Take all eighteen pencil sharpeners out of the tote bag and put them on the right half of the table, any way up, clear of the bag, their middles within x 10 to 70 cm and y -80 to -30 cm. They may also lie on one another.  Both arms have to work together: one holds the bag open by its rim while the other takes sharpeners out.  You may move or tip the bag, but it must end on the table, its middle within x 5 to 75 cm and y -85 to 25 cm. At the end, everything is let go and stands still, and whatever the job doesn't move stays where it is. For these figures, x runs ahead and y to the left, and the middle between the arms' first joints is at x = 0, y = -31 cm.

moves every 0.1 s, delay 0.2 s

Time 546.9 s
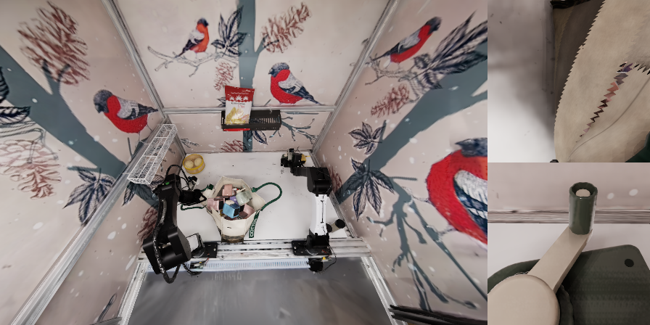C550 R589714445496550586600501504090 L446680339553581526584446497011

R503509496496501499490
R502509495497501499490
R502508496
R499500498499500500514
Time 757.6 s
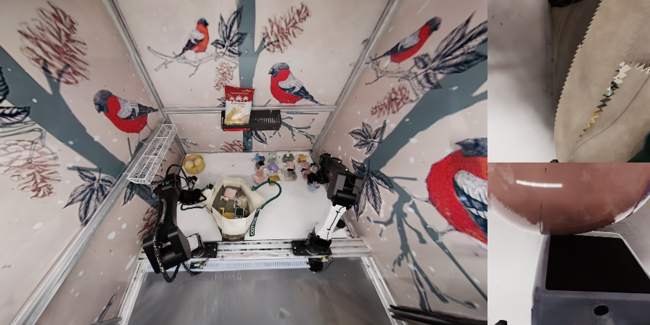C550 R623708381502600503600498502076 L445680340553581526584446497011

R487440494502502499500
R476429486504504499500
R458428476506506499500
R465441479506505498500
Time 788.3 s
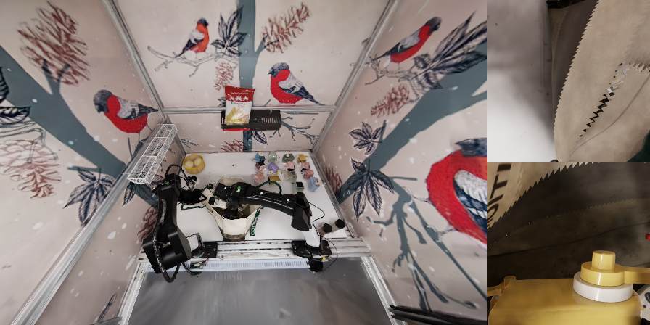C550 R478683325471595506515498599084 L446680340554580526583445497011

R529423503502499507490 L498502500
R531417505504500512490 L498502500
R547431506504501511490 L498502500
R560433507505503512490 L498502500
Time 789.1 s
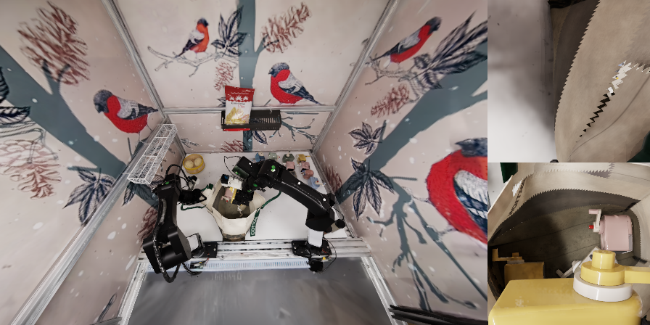C550 R495646330456588515521494598084 L446680340554580526584445497011

R545481508502505505490
R545475511504507508490
R545475509504507508490
R545478507504508507490
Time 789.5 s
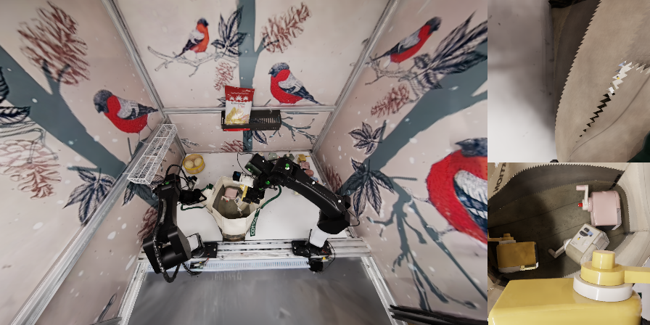C550 R508645333459590516527495596084 L446680340553580526584446497011

R544480507504508507490
R544483507504509506490
R544484507504510505490
R544484507504511505490
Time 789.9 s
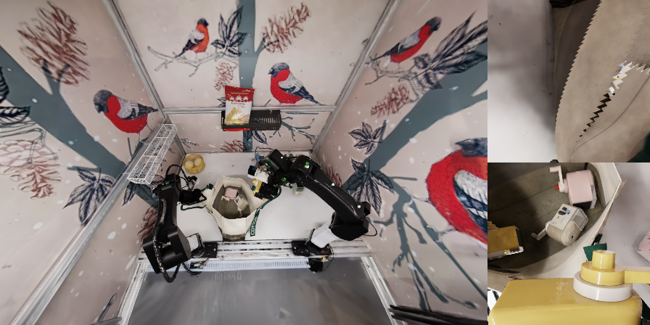C550 R523643336460589522538494592084 L446680340553581526584446497011

R545485506504511504490
R547487505503512503490
R547487504503513503490
R547489503503514503490
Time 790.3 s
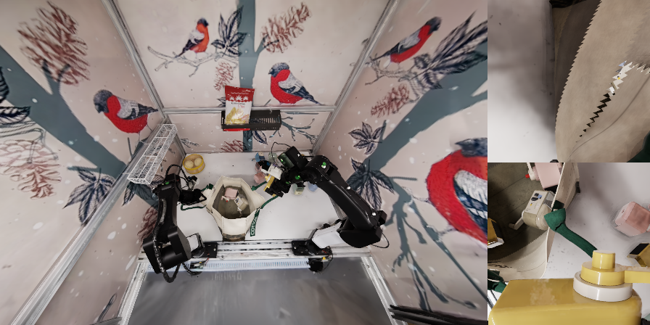C550 R536641341462588530551493586084 L446680340553581526584446497011

R546493502502514502490
R545497502502515502490
R542499502502514502490
R540504502502514501490
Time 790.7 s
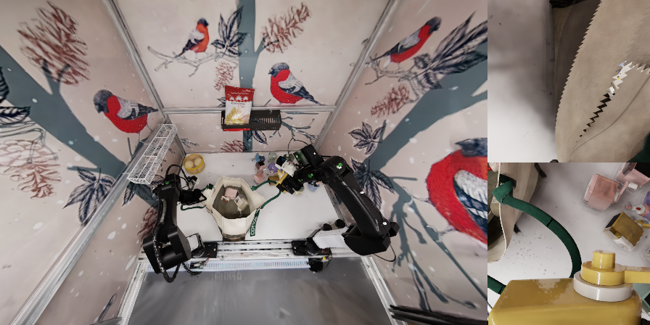C550 R552641344469588536566493574084 L446680340553581526584446497011

R539507503502514502490
R537509504503514502490
R534512506504513502490
R530514508505511502490
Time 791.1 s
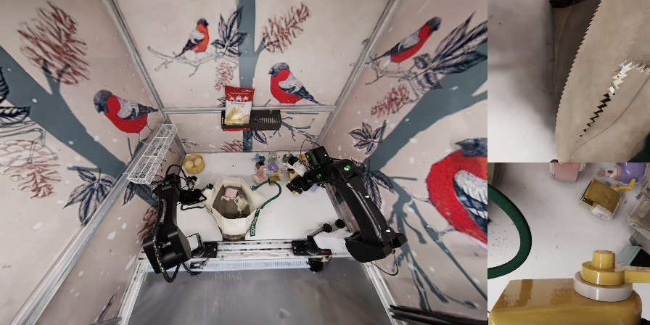C550 R566646345478590538580494560084 L446680340553581526584446497011

R528515509505510502490
R527516510505510502490
R526516511506509502490
R526517511506509502490
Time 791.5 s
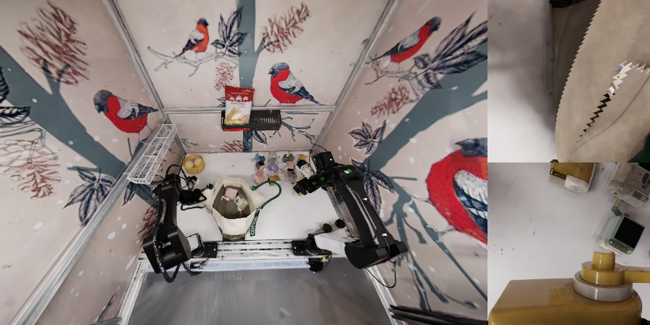C550 R578656347486592537588495546084 L446680340553581526584446497011

R526517511506509502490
R527517512506509502490
R527517513506508502490
R527517513506508501490
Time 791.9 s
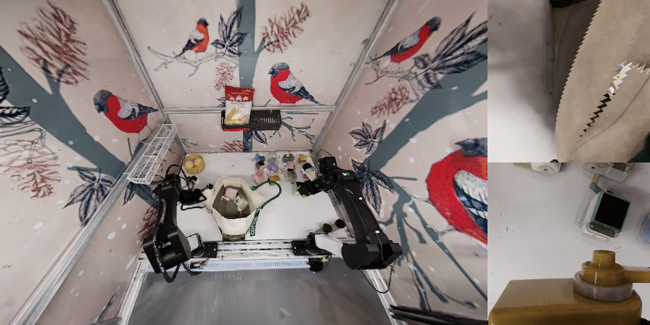C550 R588667348491593535594496534084 L446680340553581526584446497011

R527518514506507501490
R527520515505507501490
R528521515505507501490
R528522516505506501490
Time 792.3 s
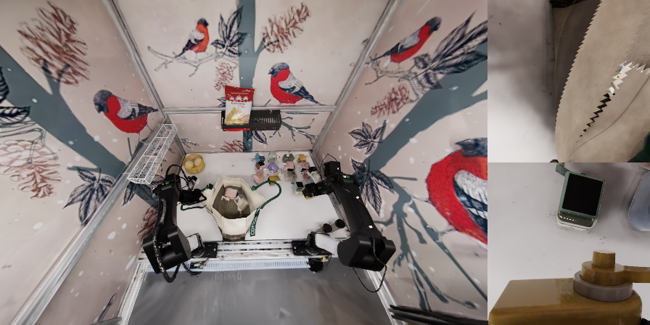C550 R598676350495594534598497522084 L446680340553581526584446497011

R529521516505506501490
R529521516505506501490
R530522516505505500490
R529522516505505500490
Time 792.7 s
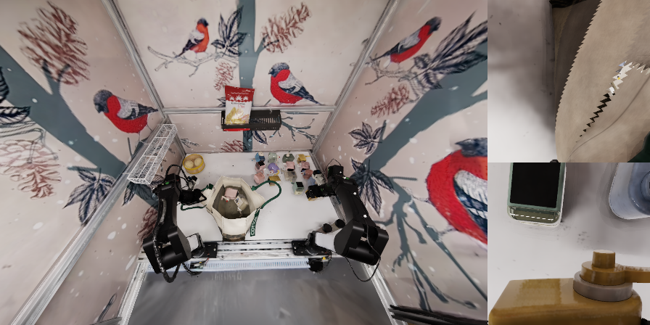C550 R607687352497595531599499511084 L446680340553581526584446497011

R526525515505504500490
R521525515505502500490
R517523513505501500490
R514516513506500500490
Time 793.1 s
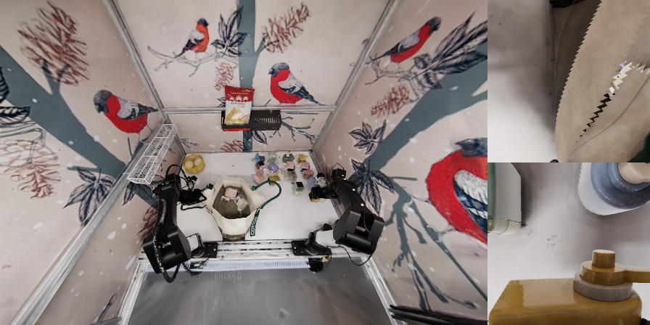C550 R616698353499596528600500503084 L446680340553581526584446497011

R510512512507500499490
R506509511507499499490
R504508509506499499490
R503506508505499500490
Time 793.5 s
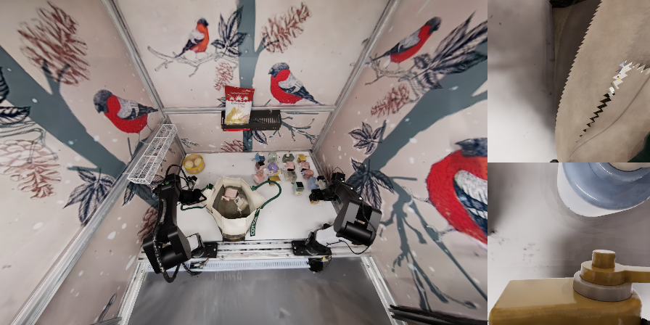C550 R619707355499596528600500501084 L446680340553581526584446497011

R503504508505499500490
R503503507505499500490
R503502506505499500490
R502500505505499500490
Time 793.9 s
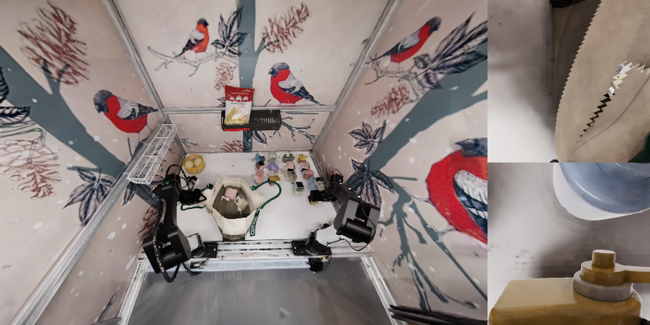C550 R620711355500596529600500501084 L446680340553581526584446497011

R502499506505499500490
R502500506504499500490
R502499506504499501490
R501498505504498501490
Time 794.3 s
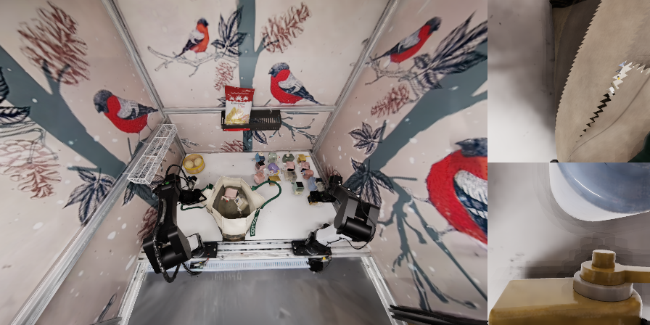C550 R620713355500595530600500501084 L446680340553581526584446497011

R501498505504499501490
R501498505503499501490
R501498504503499501490
R501498504503499501490
R501498504503499500490
R501499504503499500490
R500499504503499500490
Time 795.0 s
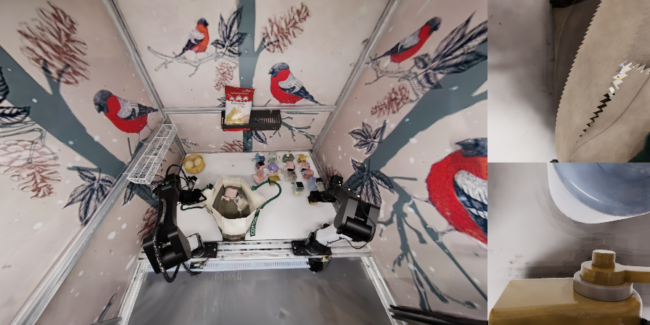C550 R620713356500595531600500501084 L446680340553581526584446497011

R500499502
hold
hold
hold
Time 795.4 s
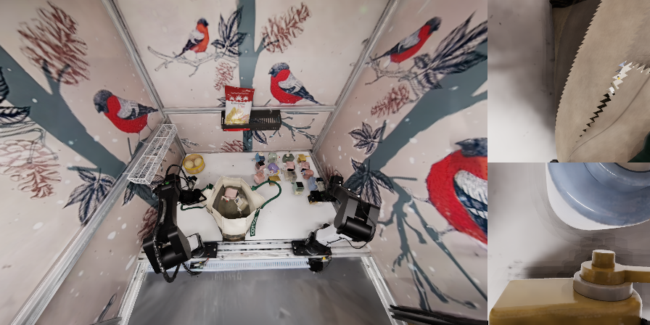C550 R621713357500595533600500501084 L446680340553581526584446497011

hold
R498490498499500500514
R498482496497501500508
R498481496497501500507
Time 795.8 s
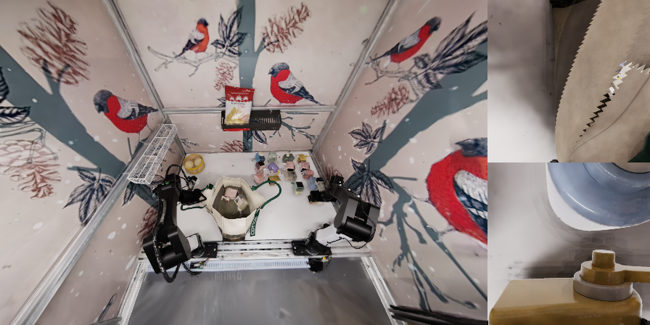C550 R621713357499594533600500501084 L446680340553581526584446497011

R499479497
R500469495
R499459492
R490441489499501498500
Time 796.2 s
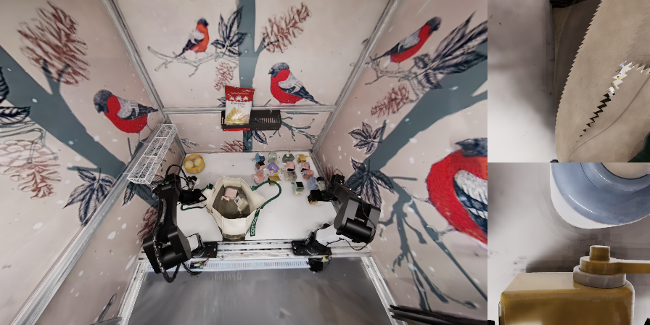C550 R620710356499595532600501502090 L446680340553581526584446497011

R480430485499500497500
R463432480497499497500
R453438477495499496500
R448446474494499496500
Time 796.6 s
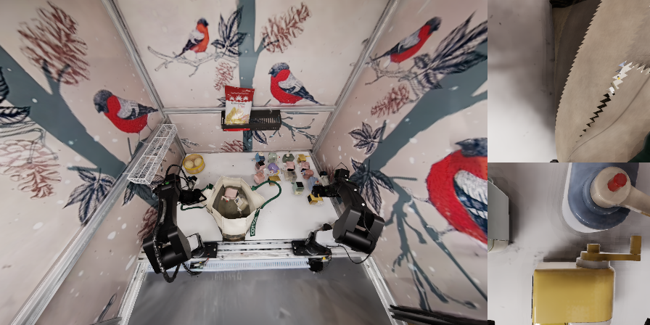C550 R617693357501593537600498504090 L446680340553581526584446497011

R450448473495500495500
R454447473497500494500
R456445474498500493500
R458446474499500493500
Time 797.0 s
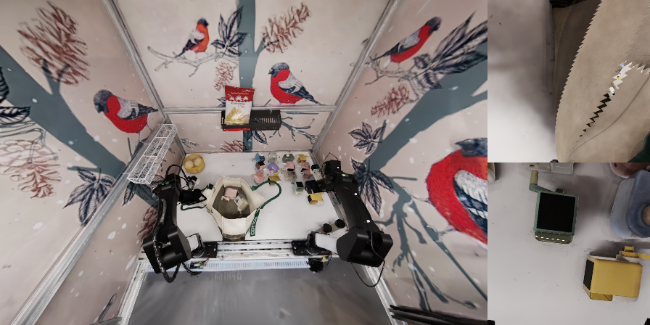C550 R598674355499592538599495515091 L446680340553581526584446497011

R459447475500499493500
R467459477500500493500
R474471480499500493500
R479479482499501493500
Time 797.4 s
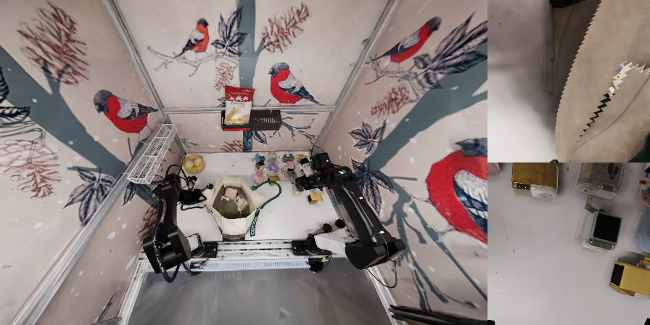C550 R578656351496590543596492527091 L446680340553581526584446497011

R478482484501499494500
R475483486503497495500
R474484488503497495500
R472487490504496495500
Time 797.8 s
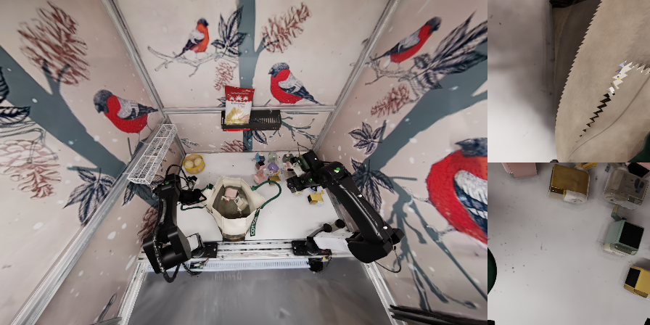C550 R565650346494590542593490536091 L446680340553581526584446497011

R471491492505496495500
R472494492505496496500
R471494494506497497500
R469493497507497498500
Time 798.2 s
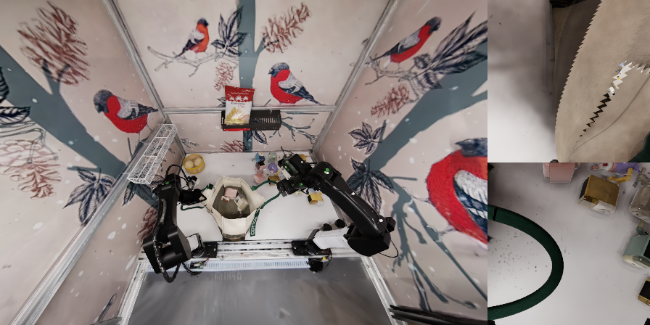C550 R551649342490590542587488547091 L446680340553581526584446497011

R466492498508497499500
R465492500508498500500
R463491500509499501500
R464491501509499502500
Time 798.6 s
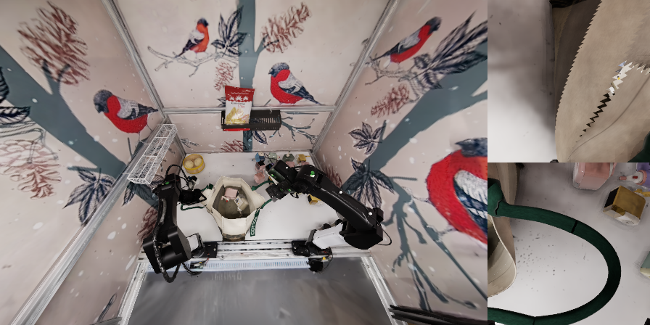C550 R540650339488590542582486555091 L446680340553581526584446497011

R463491501509500502500
R462491501509501502500
R461491501509501502500
R461492500509502503500
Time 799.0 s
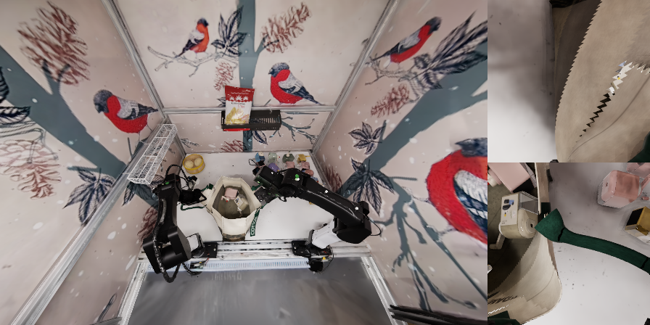C550 R524652336484589543578484561091 L446680340553581526584446497011

R462492501509503503500
R462491501509503503500
R461491501509504504500
R461491500508504504500
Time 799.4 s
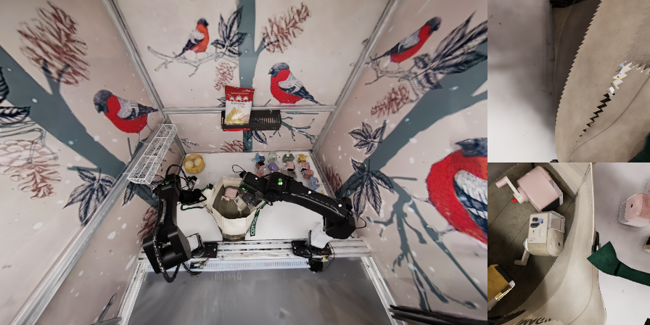C550 R510653334481587545576484563091 L446680340553581526584446497011

R463491500508504503500
R477490502507505502500
R483492502507505501500
R488493502507506500500
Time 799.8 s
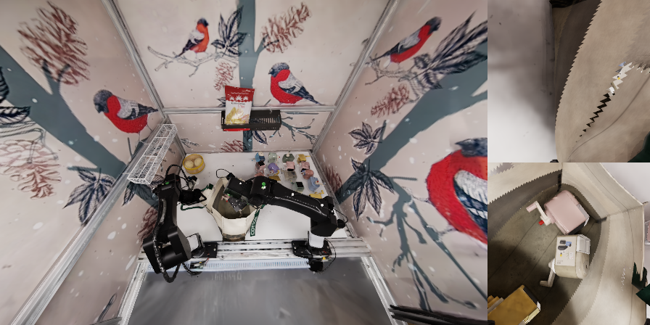C550 R495654332476585548575485564091 L446680340553581526584446497011

R486492502507505501500
R488494501507505500500
R493495501506505499500
R496493502506505499500
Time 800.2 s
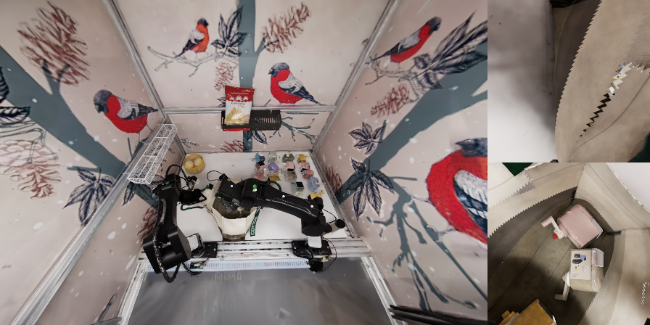C550 R487654331474583550576486563091 L446680340553581526584446497011

R498493502506504499500
R500493503506504498500
R500494503505504498500
R499494503505504498500
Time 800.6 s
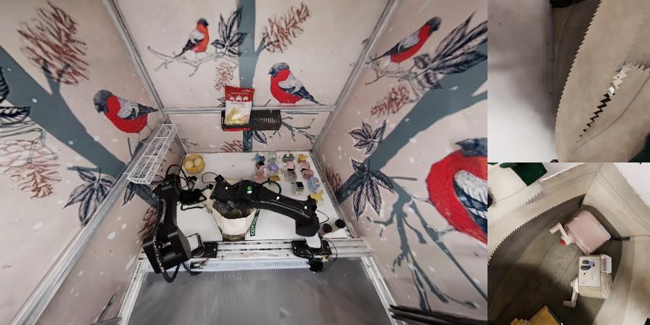C550 R483654330474582551577486562091 L446680340553581526584446497011

R500495502505504498500
R504495502505504497500
R507495502505504497500
R508494503505504498500
